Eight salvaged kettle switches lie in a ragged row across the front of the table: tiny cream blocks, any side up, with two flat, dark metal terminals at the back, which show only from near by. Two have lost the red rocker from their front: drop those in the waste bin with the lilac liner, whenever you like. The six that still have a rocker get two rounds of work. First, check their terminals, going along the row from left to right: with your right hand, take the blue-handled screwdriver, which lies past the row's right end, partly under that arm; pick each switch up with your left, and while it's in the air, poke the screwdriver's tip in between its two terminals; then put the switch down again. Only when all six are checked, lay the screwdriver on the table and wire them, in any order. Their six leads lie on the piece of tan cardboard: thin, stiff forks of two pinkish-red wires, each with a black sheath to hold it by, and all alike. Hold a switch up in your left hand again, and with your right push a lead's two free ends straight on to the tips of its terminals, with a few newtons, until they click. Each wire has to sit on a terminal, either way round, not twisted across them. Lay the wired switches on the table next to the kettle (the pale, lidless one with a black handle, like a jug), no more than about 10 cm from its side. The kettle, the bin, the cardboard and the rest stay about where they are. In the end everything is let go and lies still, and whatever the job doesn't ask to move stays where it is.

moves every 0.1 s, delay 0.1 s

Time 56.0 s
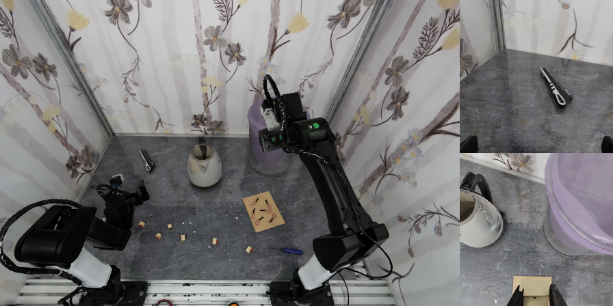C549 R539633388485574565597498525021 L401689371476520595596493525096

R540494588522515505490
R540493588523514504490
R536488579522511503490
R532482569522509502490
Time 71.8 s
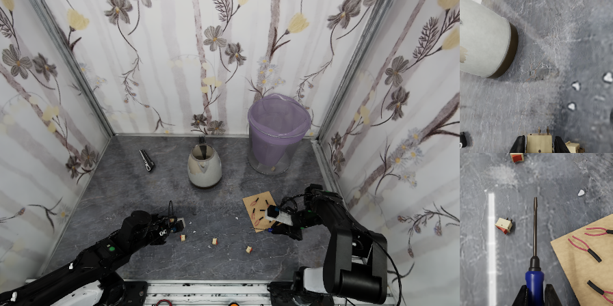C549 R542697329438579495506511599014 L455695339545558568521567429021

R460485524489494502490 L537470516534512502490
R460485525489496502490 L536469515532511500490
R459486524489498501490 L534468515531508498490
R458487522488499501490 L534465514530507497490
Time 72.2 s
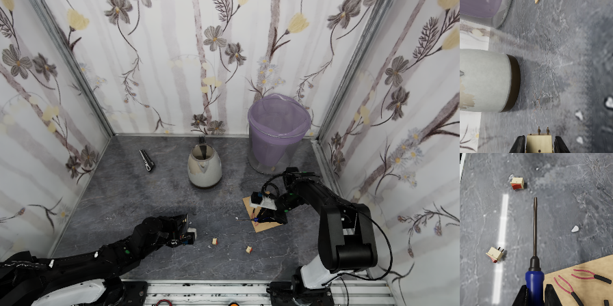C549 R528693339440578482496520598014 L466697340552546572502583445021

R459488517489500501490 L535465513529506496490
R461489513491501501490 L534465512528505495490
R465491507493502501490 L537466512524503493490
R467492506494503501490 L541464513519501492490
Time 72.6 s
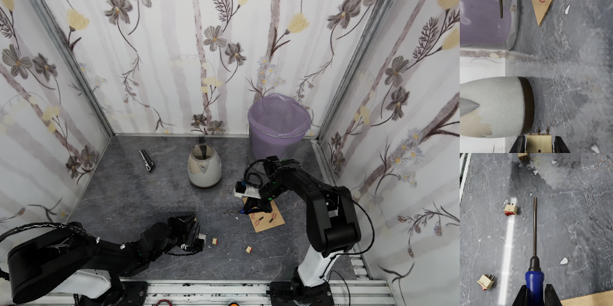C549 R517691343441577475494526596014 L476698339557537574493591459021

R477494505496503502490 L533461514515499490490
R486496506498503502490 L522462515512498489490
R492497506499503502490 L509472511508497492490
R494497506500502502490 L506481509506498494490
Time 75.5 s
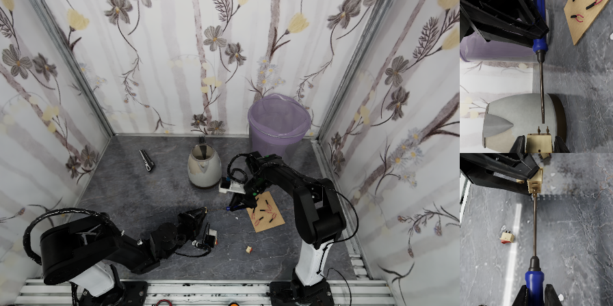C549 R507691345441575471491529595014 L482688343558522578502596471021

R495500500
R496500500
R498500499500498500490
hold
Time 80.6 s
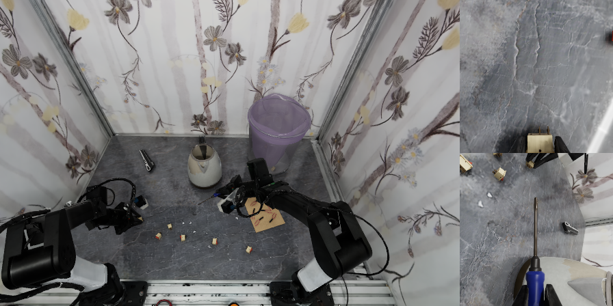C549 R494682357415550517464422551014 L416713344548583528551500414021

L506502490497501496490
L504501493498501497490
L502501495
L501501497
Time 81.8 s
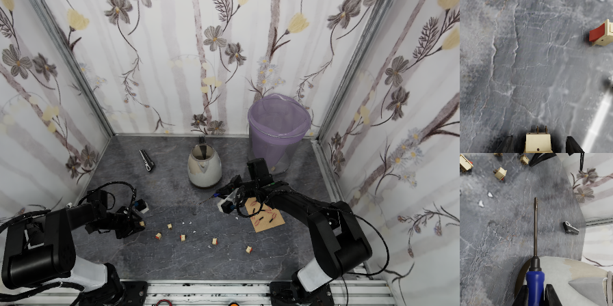C549 R494682357416551517464422551014 L417714341552582525550495413039

L497488501
L494476500
L500465494495493504500
L505458490490485507500
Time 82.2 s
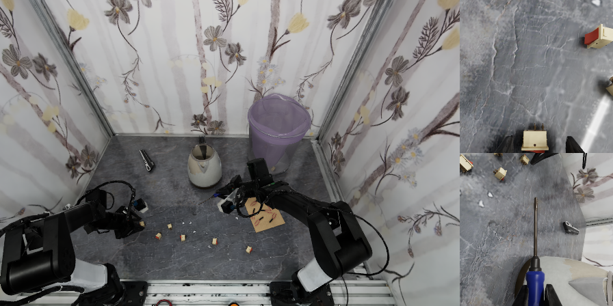C549 R494682357416551517464422551014 L417709340551582526551496414039

L515466482485478510500
L521477475482472512500
L521489473484468511500
L517495474488465511500
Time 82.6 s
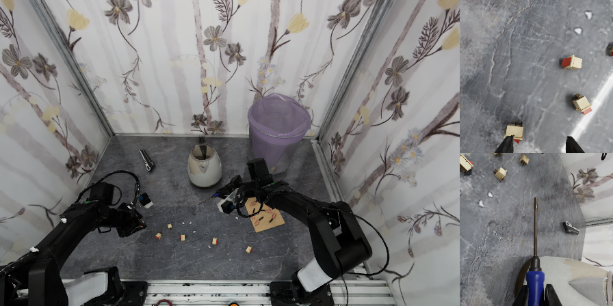C549 R494682357416551517464422551014 L428698334537589526566494425039

L514501476494464508500
L513506477498464505500
L507514485500469503500
L502518494502475502500
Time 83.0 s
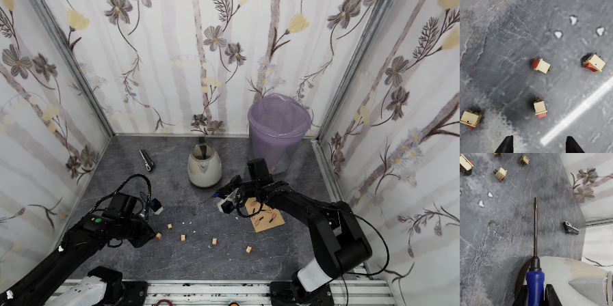C549 R494682357416551517464422551014 L435699324529591529579495439039

L495513504503480502500
L495505510504487502500
L497497514506492501500
L498496514506495502500
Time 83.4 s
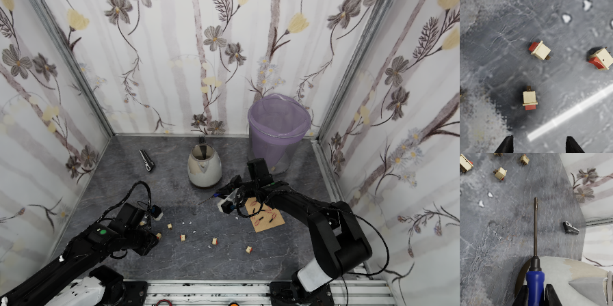C549 R494682357416551517464422551014 L434703322523592530587494452039

L498496512506497502500
L498496511506498502500
L499497509504498501500
L499498506503499501500
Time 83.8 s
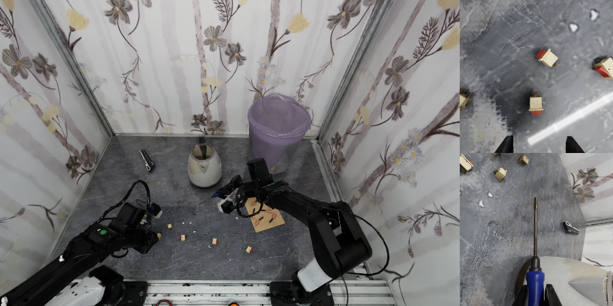C549 R494682357416551517464422551014 L434703324522591534589496454039

L500498503
hold
hold
hold
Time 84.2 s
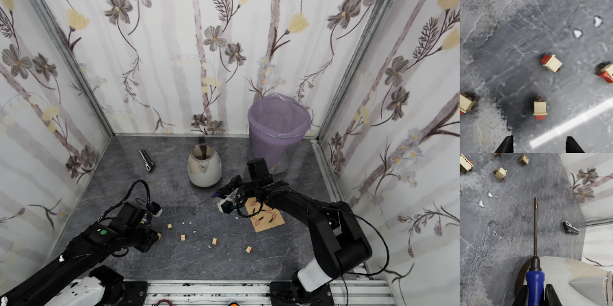C549 R494682357416551517464422551014 L433702325521591536589498454039

hold
L503509503500499500500
L504517506500498500500
L504518505
L503518505500497500500
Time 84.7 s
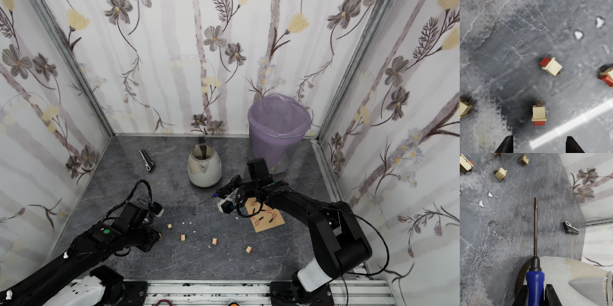C549 R494682357416551517464422551014 L434707326520592534589498455039

L504514507502497499500
L503513507502497499500
L502513506
L502511505
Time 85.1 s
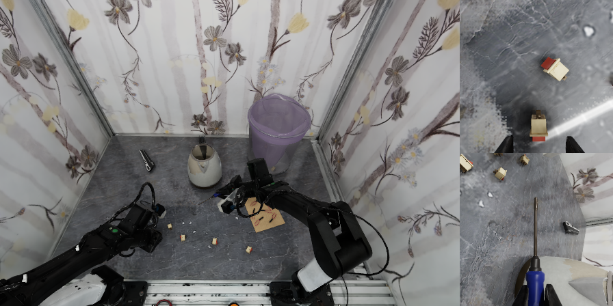C549 R494682357416551517464422551014 L435711327519592534590498457039

L502508504
L501507503
L500508503
L499510502500499500500
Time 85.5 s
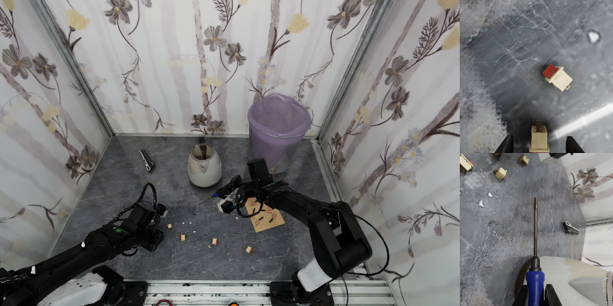C549 R494682357416551517464422551014 L436713329519591535590498457039

L498509501
L498506500
L498503500
L498503499
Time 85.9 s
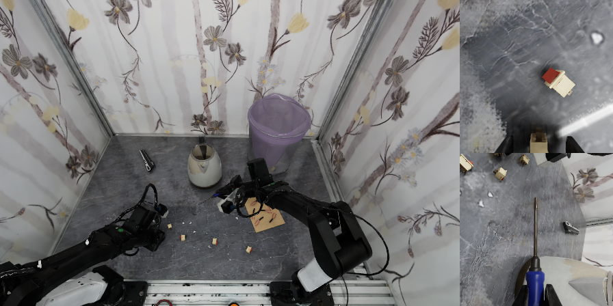C549 R494682357416551517464422551014 L436714329520591536590498457039

L497504498
L497504497
L497504497
L498502499499499500461
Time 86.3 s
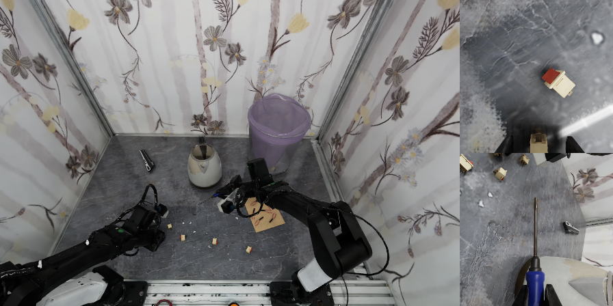C549 R494682357416551517464422551014 L436715329519591536590498457039

L499501500500499500461
L499500500500499500484
L500500500500500500487
L500500500500500500487
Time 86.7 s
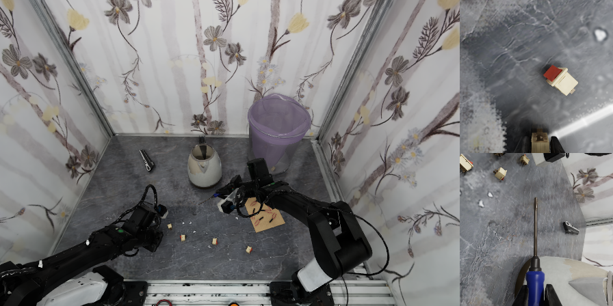C549 R494682357416551517464422551014 L436715329519592535591498458015

L500500500500500500487
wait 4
R496501500502498502490 L501487500
R492503501504495503490 L501474499
R487505500506492505490 L508456500497504495490
R483507499508490507490 L515442503493508489490
R478506495511487509490 L527445501489517481490
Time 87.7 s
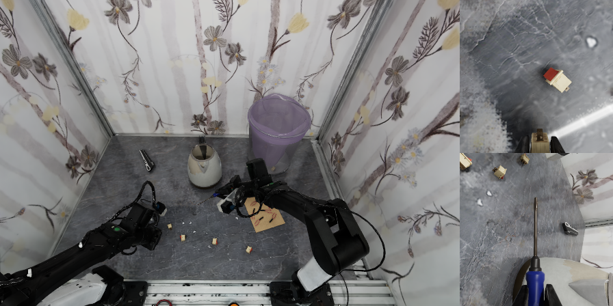C549 R492684358414549516464420548014 L437705331522591536590495458014

R475505493513484511490 L535455493486526474490
R475503489512486510490 L545466488487534469490
R476501488510488509490 L552468488491538464490
R479498485508492507490 L555468497497531469490
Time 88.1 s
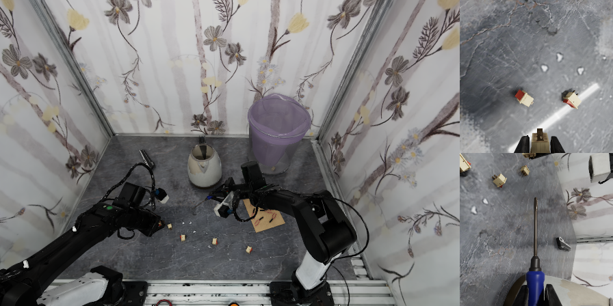C549 R485687355409541510465413536014 L447696332553584515573465441014

R480497485506494505490 L553469506500523475490
R487499489503497503490 L540472508503515483490
R493500494 L528476506504510488490
R498501499 L517481502504507491490
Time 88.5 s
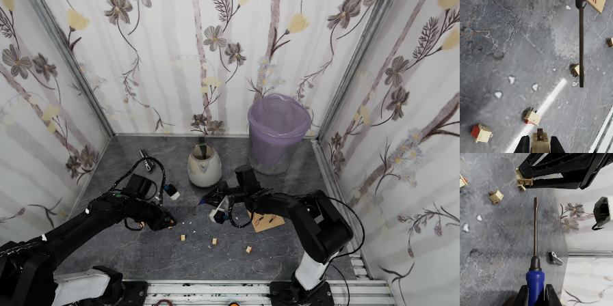C549 R481686352408538507466411531014 L456693334564577507561456434015

R499502499 L513484501503506493490
R499502499 L512484501503505494490
R499502499 L511485500503505494490
R499502499 L509487500502504495490
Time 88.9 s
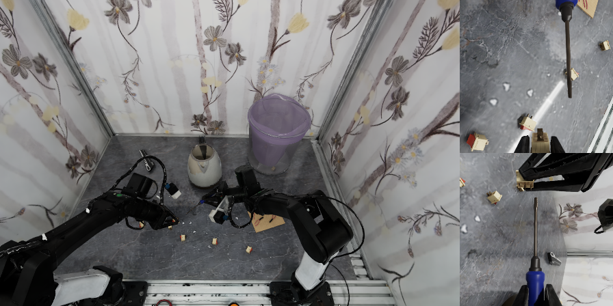C549 R481686352408537507466411531014 L457691335566575507558455432015

L506491500501503496490
L503495500
L501498499
hold
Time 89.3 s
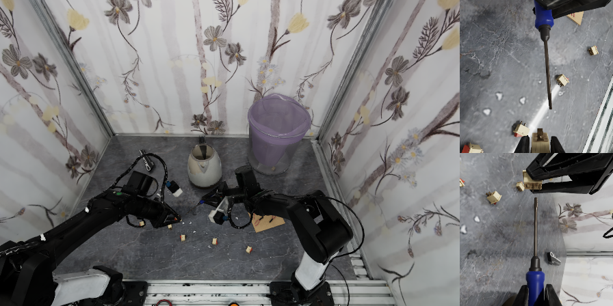C549 R481686352407537508467411531014 L459688335569572506554454430015

hold
hold
hold
hold
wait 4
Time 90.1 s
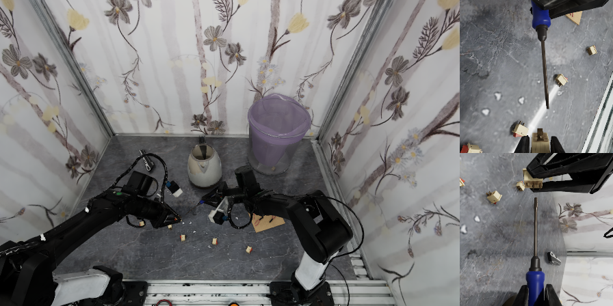C549 R481686352407537508467411531014 L459688335569572506554453430015

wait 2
R497501501500499500490
R494501501
R491501502500498500490
R491496504
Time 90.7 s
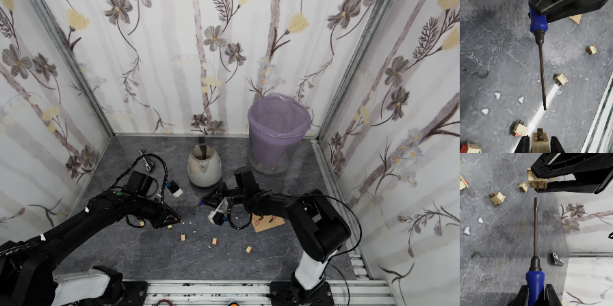C549 R480689351408538506465412533014 L459688334569572506554453430015

R490492505502498502490
R490490503503498502490
R491490503503498502490
R493491503503498502490
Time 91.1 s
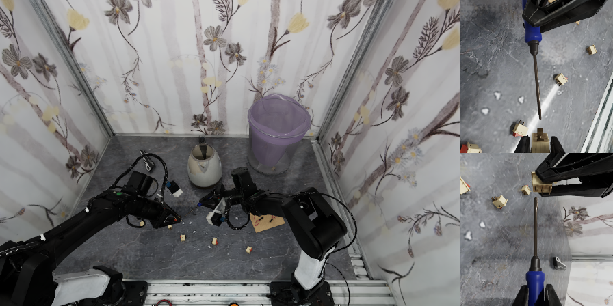C549 R478689350408539504465412532014 L459688334569572506554453430015

R495490505503499502490
R496490506503499502490
R496490505503499502490
R496490505503499502490
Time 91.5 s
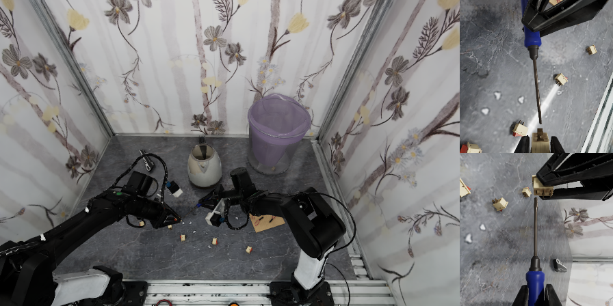C549 R477689351408538504465412532014 L459688334569572506554453430015

R497492504
R499495502
R500498500
hold
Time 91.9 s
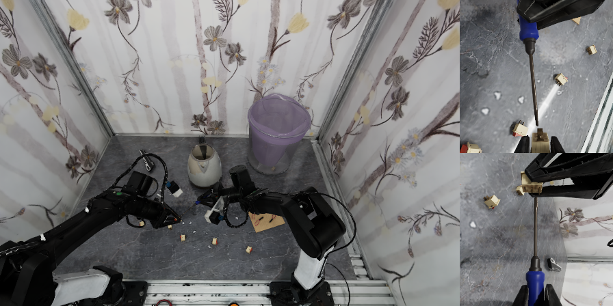C549 R477687352407537505466411530014 L459688334569572506554453430015

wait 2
R499499498
R497499496
R496499496500499500490
R495500496
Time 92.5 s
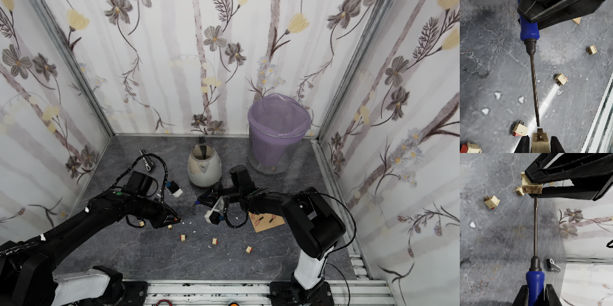C549 R476687352407537504466411529014 L459688335569572506554453430015

R495500496500499500490
R495500498
R496500499
R497500500
